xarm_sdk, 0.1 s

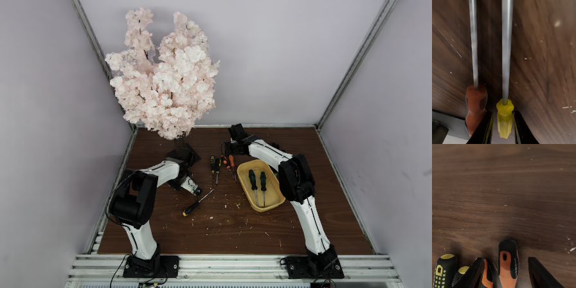R 531 -17 60, 53 20 -82, 13 -98 -15, 49. L 353 241 21, 26 13 -96, -83 54 -15, 24. Camera -116 65 881, 64 0 -77, 0 -100 0
right.set_servo_cartesian([531.2, -16.8, 60.5, -169.5, -33.3, 1.8])
right.set_gripper_position(449)
left.set_servo_cartesian([353.2, 240.7, 21.2, -171.3, 14.4, -121.0])
left.set_gripper_position(223)

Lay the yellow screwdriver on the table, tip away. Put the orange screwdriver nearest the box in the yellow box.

right.set_servo_cartesian([534.2, -15.5, 62.1, -169.4, -34.2, 1.7])
right.set_gripper_position(459)
left.set_gripper_position(213)
